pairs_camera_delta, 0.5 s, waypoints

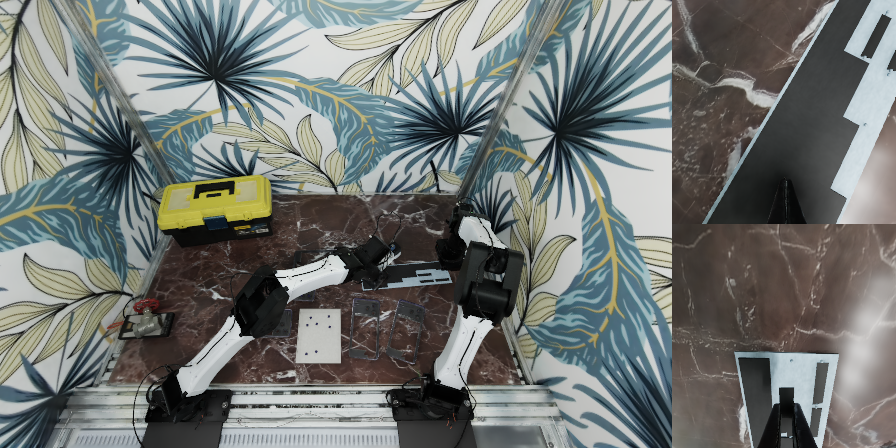R 349 138 959, 1 58 81, 9 81 -58, 8. L 146 166 970, 47 25 85, 59 63 -51, 0. Camera 878, 0 -62 -78

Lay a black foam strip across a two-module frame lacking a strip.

R: position x=+3 y=-27 z=-25 rotation rx=+5.3 ry=+1.2 rz=-0.8 grip=-5 | L: position x=-2 y=-2 z=-4 rotation rx=-0.8 ry=-0.9 rz=+0.7
